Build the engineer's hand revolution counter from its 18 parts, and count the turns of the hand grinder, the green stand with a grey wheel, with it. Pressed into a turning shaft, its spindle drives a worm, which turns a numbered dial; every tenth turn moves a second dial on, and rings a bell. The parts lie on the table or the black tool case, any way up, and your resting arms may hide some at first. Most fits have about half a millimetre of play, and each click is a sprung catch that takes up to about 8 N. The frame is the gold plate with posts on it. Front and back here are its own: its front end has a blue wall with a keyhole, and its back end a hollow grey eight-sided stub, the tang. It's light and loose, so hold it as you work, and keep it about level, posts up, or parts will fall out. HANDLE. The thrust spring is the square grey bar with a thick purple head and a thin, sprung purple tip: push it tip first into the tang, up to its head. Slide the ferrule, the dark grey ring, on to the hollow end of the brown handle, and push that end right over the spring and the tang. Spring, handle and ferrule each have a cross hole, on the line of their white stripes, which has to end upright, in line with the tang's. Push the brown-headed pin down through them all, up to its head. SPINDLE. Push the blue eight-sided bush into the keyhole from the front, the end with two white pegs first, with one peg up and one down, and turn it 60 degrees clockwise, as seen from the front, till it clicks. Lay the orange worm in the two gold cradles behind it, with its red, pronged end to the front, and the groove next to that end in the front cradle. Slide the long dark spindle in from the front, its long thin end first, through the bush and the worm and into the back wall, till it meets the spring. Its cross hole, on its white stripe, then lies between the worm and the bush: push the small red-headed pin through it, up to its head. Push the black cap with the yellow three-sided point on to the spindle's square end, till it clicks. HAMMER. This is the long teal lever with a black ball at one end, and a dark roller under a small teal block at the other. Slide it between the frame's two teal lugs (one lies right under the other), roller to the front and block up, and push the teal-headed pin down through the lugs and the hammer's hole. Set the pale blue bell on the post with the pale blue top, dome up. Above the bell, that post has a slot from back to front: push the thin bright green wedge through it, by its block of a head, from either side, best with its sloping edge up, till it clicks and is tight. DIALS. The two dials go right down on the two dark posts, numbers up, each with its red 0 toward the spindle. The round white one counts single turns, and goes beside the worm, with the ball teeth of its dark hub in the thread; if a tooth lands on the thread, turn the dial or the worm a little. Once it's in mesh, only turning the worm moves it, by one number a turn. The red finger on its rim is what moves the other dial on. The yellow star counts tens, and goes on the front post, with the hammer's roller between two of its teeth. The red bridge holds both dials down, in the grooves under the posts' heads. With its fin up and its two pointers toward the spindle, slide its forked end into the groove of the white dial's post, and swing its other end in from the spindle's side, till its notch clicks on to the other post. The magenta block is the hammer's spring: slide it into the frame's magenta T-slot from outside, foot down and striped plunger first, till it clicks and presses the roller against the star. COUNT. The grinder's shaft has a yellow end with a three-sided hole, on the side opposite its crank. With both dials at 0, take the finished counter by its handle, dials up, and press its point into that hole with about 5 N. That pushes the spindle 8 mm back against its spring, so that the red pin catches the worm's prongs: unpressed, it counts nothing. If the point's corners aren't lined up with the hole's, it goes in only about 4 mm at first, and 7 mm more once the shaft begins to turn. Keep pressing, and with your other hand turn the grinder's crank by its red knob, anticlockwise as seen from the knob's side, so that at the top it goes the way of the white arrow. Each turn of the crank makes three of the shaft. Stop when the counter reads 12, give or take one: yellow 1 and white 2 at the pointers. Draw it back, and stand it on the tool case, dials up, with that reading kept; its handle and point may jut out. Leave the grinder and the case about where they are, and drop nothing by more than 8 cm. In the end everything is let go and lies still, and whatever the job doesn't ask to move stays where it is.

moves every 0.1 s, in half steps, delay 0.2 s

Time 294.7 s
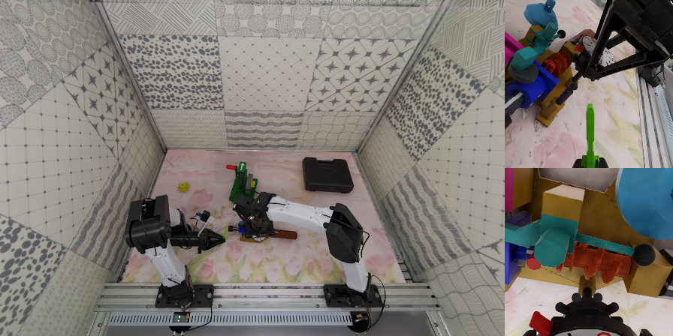C550 R515704330501600500599499510058 L480703326598521507518439423009

R500526500
R500526500
R500524500
R500524500
R500526500
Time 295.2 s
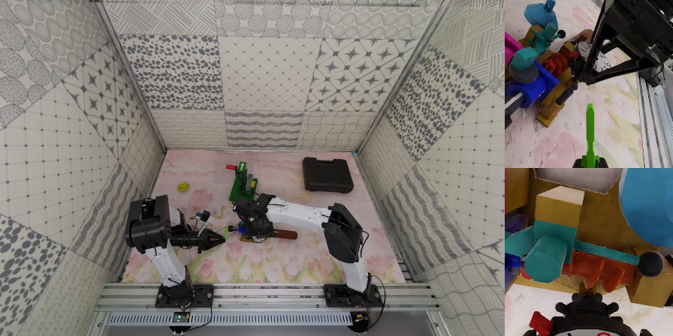C550 R515707330501600501599499510058 L480703326598521507518439423009

R500522500
R499518498
R500514500
R500510500
R500510500
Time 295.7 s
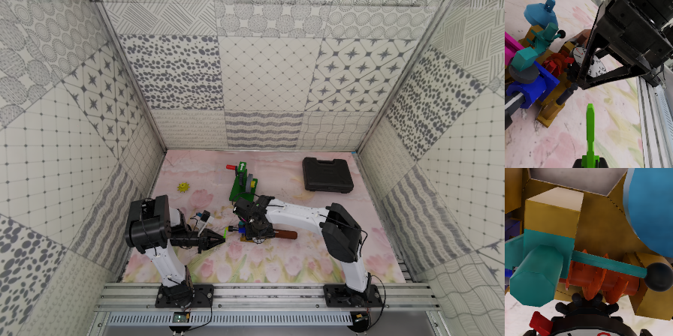C550 R515709330501600500599499510058 L480703326598521507518439423009

R499510498
R499510498
R500506500
hold
hold
R500502500498500501515 L501468519494500500492
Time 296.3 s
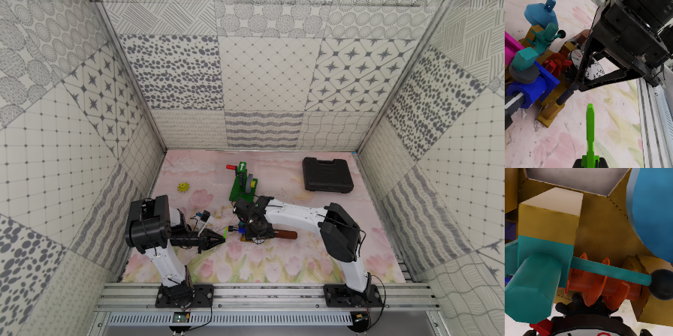C550 R515710330502600500599498510058 L480703326598521507518439423009

R500502500498500501515 L502436540489498498493
R500502500498500501514 L503414559491500504493
L505404562489502506493
R502474495497500499500 L517414568497512531493
R506450493 L528428575504522556493
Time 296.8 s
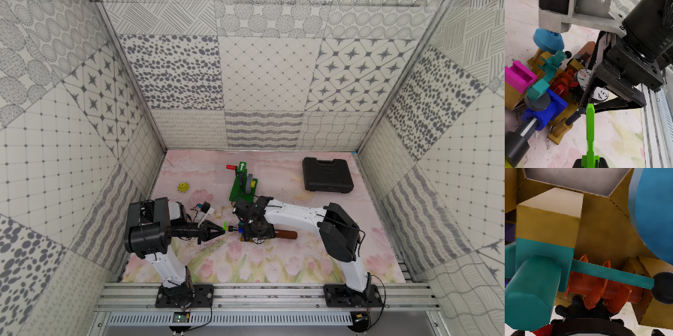C550 R515710330502600500599498510072 L480695334597523506519441421009

R502438482 L538448567514532572493
R496434474501502504500 L536468561521532578493
R496446455 L522492541514524565493
R491452443501502508500 L512506525507516553493
R499458441498494516500 L503514518504510545493
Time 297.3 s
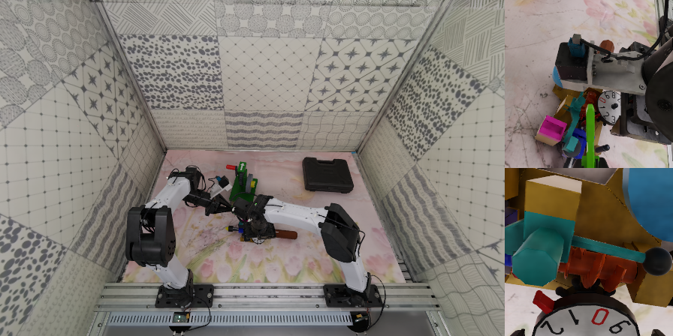C550 R515707328504600498599496511072 L489680349584554493517462409009

R510468443493486520500 L503510518506510543493
R519474461489480528496 L507500523509512540492
R516474475487474533500 L509496524510514539493
R514476486488470537500 L507498525510512539493
R514476497490468540500 L506500521510512539493
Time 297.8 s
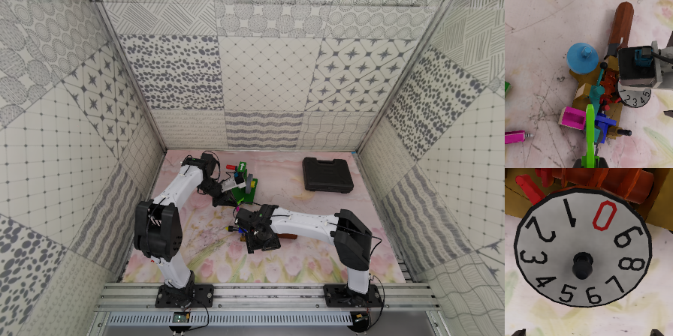C550 R518706316500600492598501519069 L492680354565575489515473405009

R513478501492468541500 L506498521510512539492
R511476500494466545500 L505498524512512538492
R510476503496466546500 L506496526512512538492
R510476505499466548500 L503496525512512538493
R508474505503468548500 L503496525512512538493
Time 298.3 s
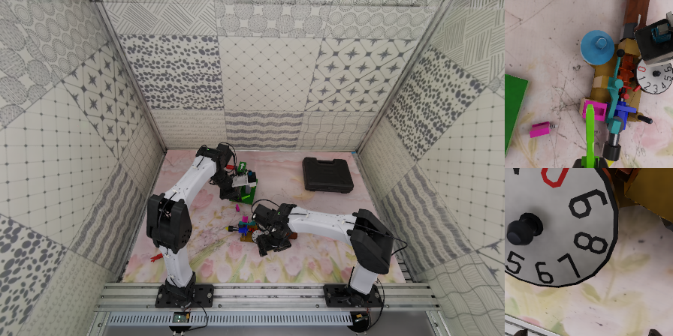C550 R526707315486597482592520533068 L496679359546588489508484402009

R508474505506468549500 L503498525512512538493
R507474506509470552495 L504500522514512537492
R507474508511470551495 L504504522515512539492
R507476508514470553500 L505506519515512539492
R505474509517472551500 L506508521516512537492
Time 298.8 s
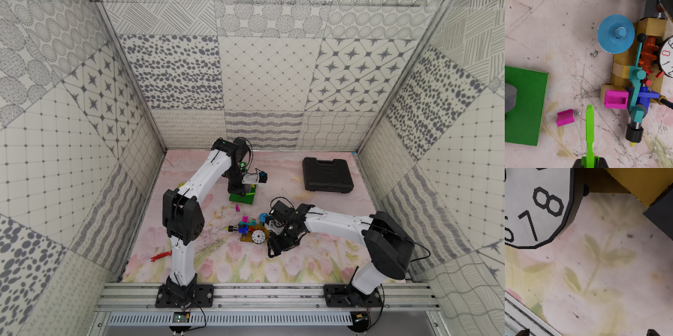C550 R533709315468592476579540546065 L499678363525597493499493400009

R505474509520472552500 L510518515517512534493
R505474509522474552500 L512526510518510530492
R504474511524474553500 L510536498514506520492
R506474511526476552500 L507544491510500509492
R506472511530476551500 L501548485510496503492
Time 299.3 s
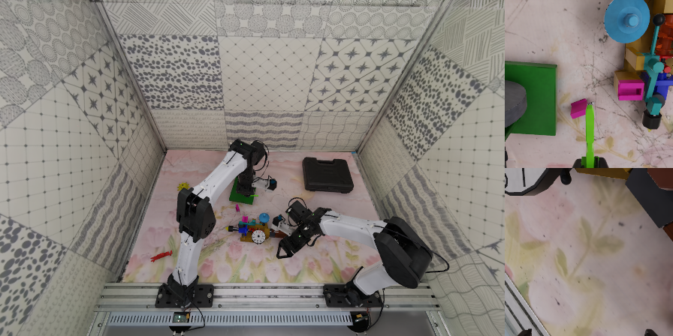C550 R540710315451584475562553558064 L503681364505600499488499401009

R506472511532478550500 L501530487514494497492
R504472511534478551495 L509512490519494493492
R507472512536478549495 L514508492520496490492
R507472512537480548500 L510514488514496492492
R507472512541482546500 L505518485511496496492
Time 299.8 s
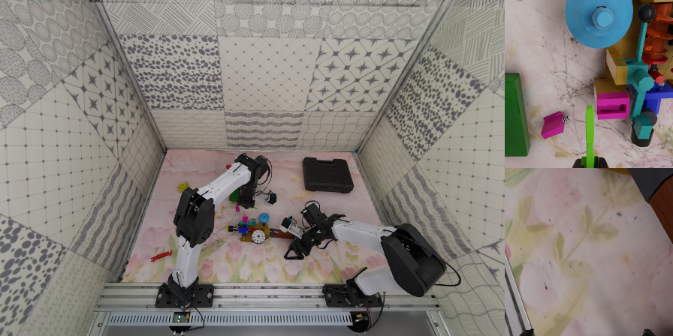C550 R546712315436574479543557569060 L502694357498600496487496401009

R508472510543482546500 L507506495511496496493
R509472512543484546500 L508494505513496495492
R509472514545484545500 L509482512514496492492
R509472514546486542500 L504480511512496493492
R511472511548486542500 L503482507511496496492
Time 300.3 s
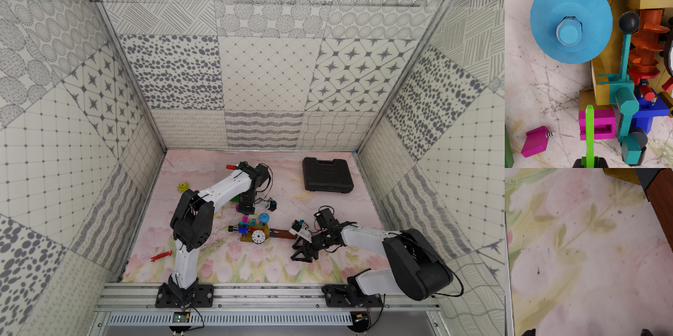C550 R551713316423563487528551581059 L503699353498600496486496401009

R511474511549488539500 L503482507509496496492
R513474512550488537500 L502486506507496497492
R513476512550490535500 L501492504506498498492
R514478514550490535500
R515480511549492533500
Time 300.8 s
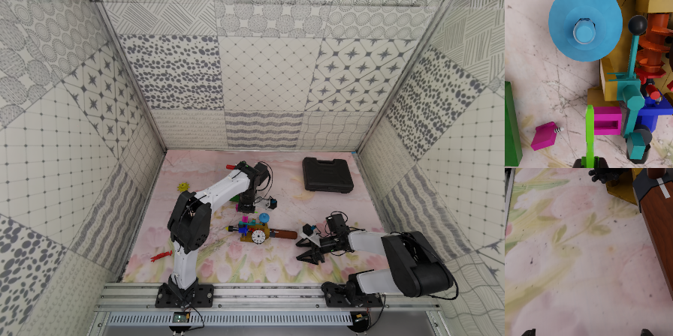C550 R556713317414550497517534592059 L503696354500600501488501401009

R516480513549494533500
R515480516551494532500
R516480530546496532500
R516480543545498528500
R511476558535498523500
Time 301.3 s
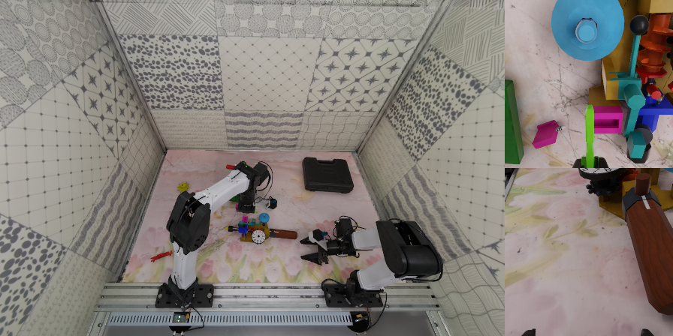C550 R561715320407537506512514598059 L503696354500600501488501401009

R505474564525500516500
R499474560516498513500
R499476554509500512500
R497478537504500511500
R496478519502500510500
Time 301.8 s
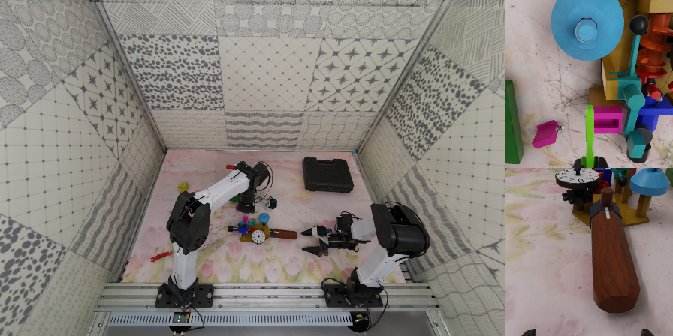C550 R563716330405530511511500599059 L503696354500600501488501401009

R496480506500500511500
R496480506498500511500
R495480504498500511500
R496480506500500511500
R498482505499500509500
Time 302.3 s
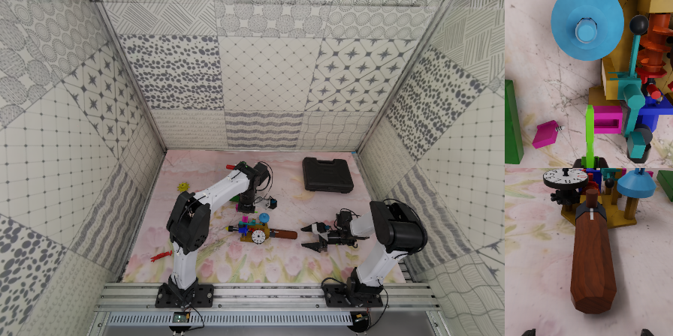C550 R563715333405529511511498599059 L503696354500600501488501401009

R499486503498500507500
R498492501
R499496498
hold
hold
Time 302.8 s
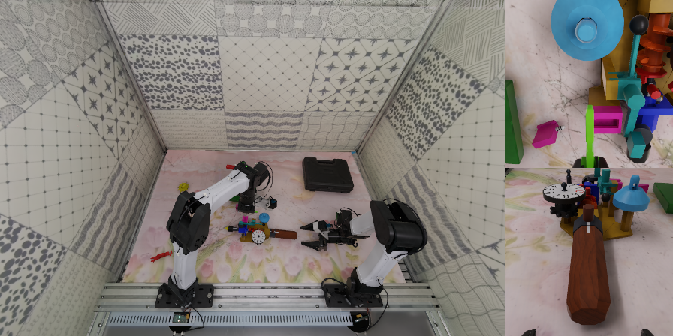C550 R563713334404525511511499599059 L503696354500600501488501401009

hold
hold
hold
R478502504
R458504507499500498500
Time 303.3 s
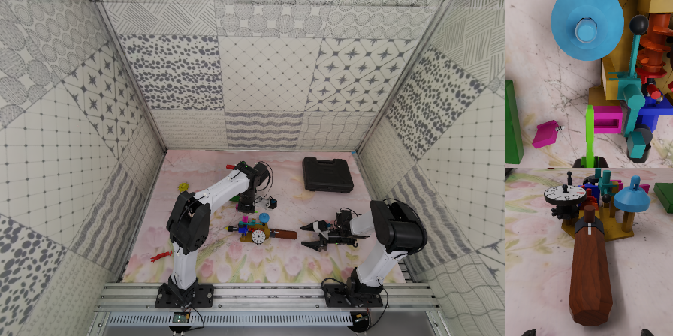C550 R563713333404525511511500599059 L503696354500600501488501401009

R460502507
R463500521503504497500
R470502533509508495500
R470508528508508493500
R472512523504508494500
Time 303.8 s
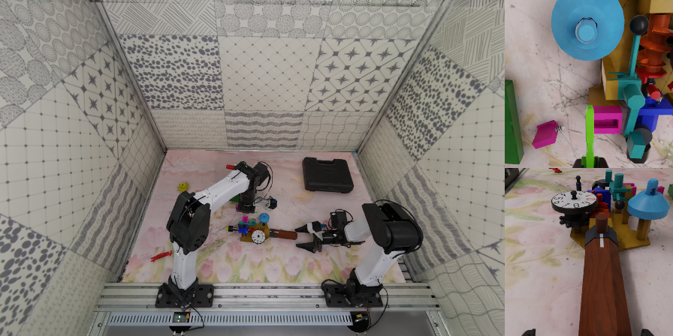C550 R556713332403524507508504600059 L503696354500600501488501401009

R479512523504510494500
R483510522505510496500
R486508518507510495500
R487506518507508495500
R487506516507508495500
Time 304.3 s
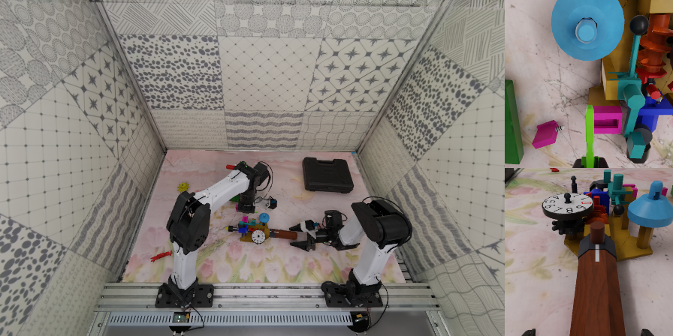C550 R550715333403524507508504600059 L503696354500600501488501401009

R486508514507508495500
R490508512505508496500
R496506512505508496500
R501504513505508496500
R502506510505508496500
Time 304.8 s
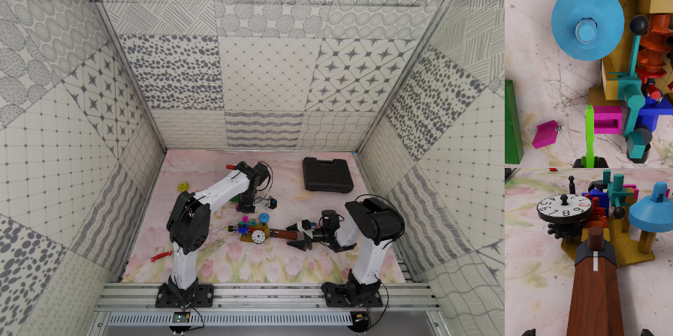C550 R547715334403525507508504600059 L503696354500600501488501401009

R504506509505508496500
R504506509505508496500
R503506507505506496500
R500504506503504497500
hold
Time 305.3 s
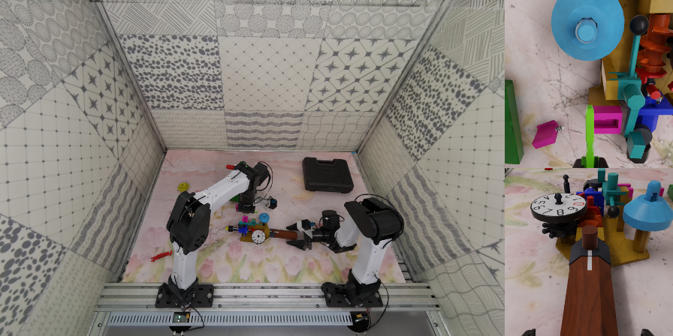C550 R548716335404525510511502599059 L503696354500600501488501401009

hold
hold
R501500497500500500460
R501500497500498500460
R499500498500498500460
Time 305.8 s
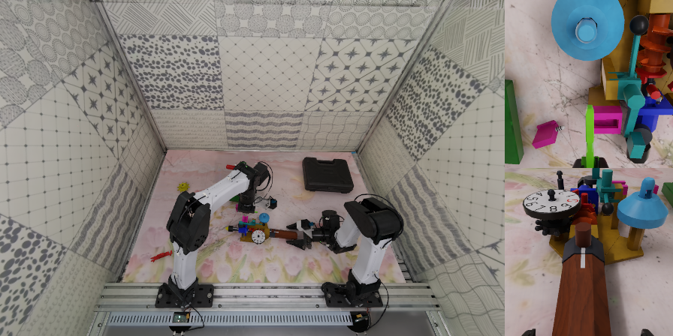C550 R548716336404526512512501599049 L503696354500600501488501401009

R499498498500498500468
R499498498500500500468
R499498498500500500468
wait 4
L500516504502498499493
L497530508
L497528508
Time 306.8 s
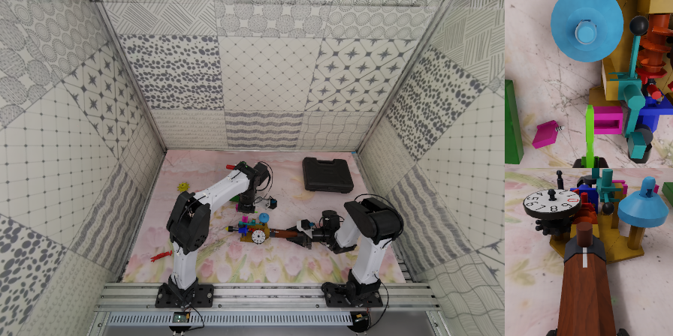C550 R548716336404527512512501599032 L503696354500600501488501401009

L495524510
L495522510
L494520507502496499493
L500516506
L507510506
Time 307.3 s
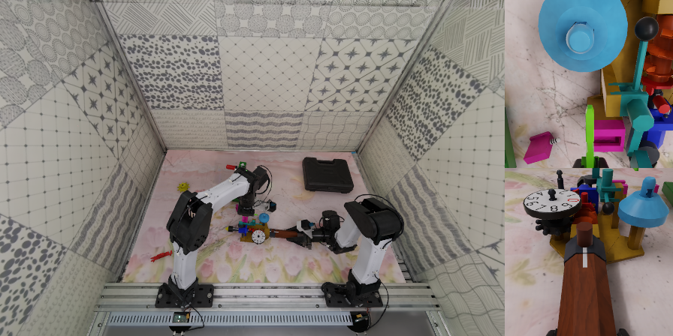C550 R548716335404527512513501599032 L503702354500600501488501401009

L507508506
L508508505
L511506502
L517508500
L516508502
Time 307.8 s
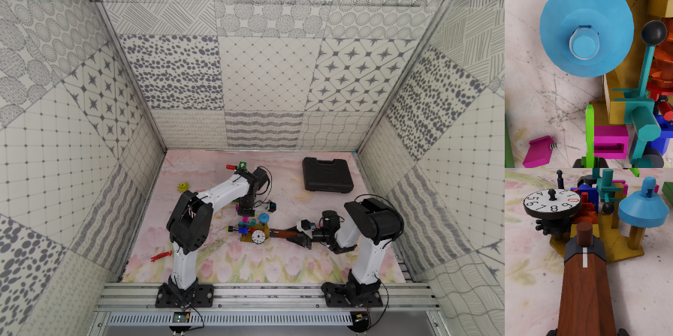C550 R548716335404527512513501599032 L503703354501600502489502401009

L513506506
L508502510
L506498511
L506500511
L506500511
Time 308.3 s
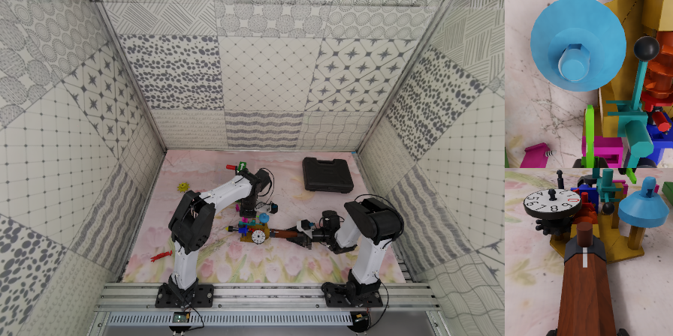C550 R548716335404527512513501599032 L505704353500600501489501401009

L505500509
L502502506
hold
hold
hold
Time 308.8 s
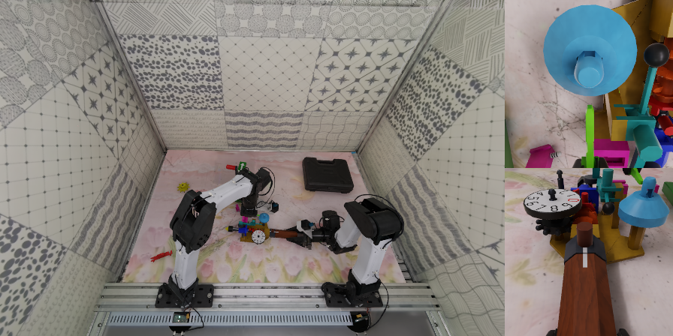C550 R548716335404527512513501599032 L505704354501600502490502401009

hold
L504500500
L510500498
L515500499
L518502495499502503493
L514502497
L509502495
L502502493
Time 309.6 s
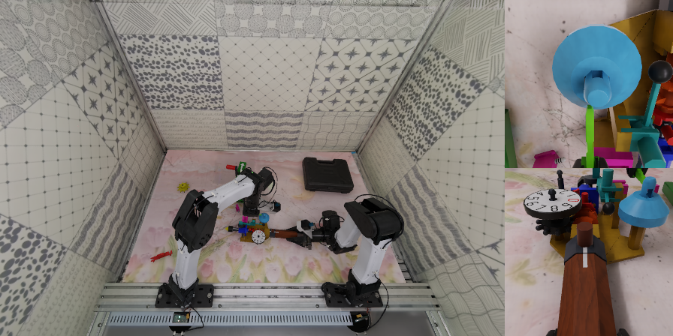C550 R548716335404527512513501599032 L508704355501600503490503401009

L499500492
L497500493
L498500494
L498500494
L498500494
L498500494
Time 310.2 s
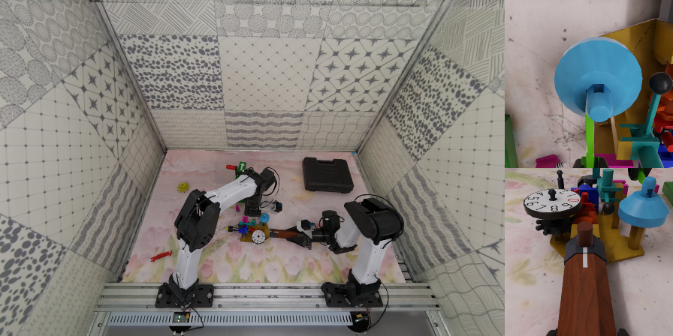C550 R548716335404527512513501599032 L509704355501600503490503401009

L499500496
hold
hold
hold
hold
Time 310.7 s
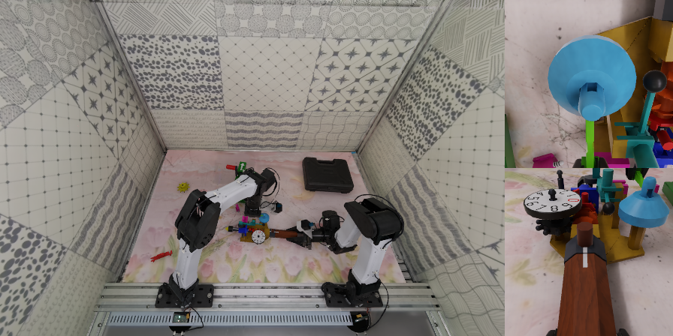C550 R548716335404527512512501599032 L509704354500600502489502401009

L499500498
L499500498499500498493
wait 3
L501500497
L503500497
L503500497
L503502497
L505502496
L506502498
L506502498
L506502498
L504500500
L506498500
L506498500
L508498499
L507500497
L508500499
L507500502
L507500502
L507500502
L507500502
L507500502
L507500502
L504500500
hold
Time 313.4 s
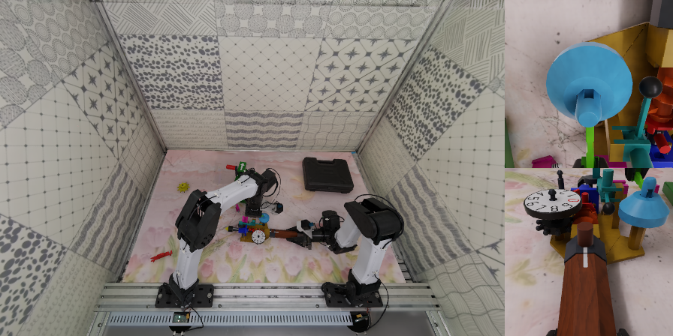C550 R548716335404527512512501599032 L510704354500600502489502401009

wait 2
L510500498
L519500499
L525500499
L526500496
L523500498
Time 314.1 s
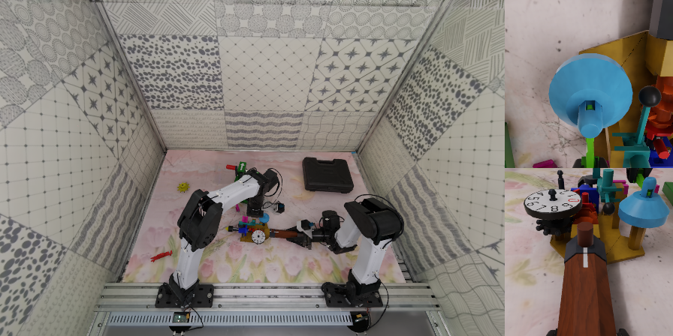C550 R548716335404527512512501599032 L512704354500600501489501401009

L521500498
R499506498497500499490 L528498500502500493493
R499510496495500498490 L537496501501502487493
R500514494492500497490 L549494499501504480493
R498518490492500495490 L562490500503506473493
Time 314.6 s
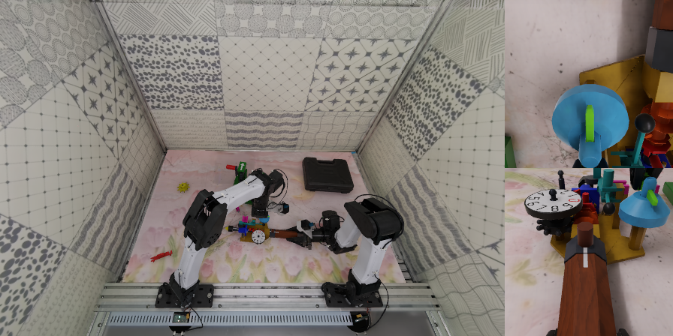C550 R548716335404527512512501599032 L516704353500600501489501401009

R496516489492498497490 L577488499503506469492
R495514487493496498490 L592484499503508463493
R492512486495494498490 L606480498504510456492
R490510485496492500490 L619476498504512449493
R490508485496492500490 L617476498504512449493
R491508486496492500490 L614476497505512451493
R491508486496492500490 L614476497505512451493
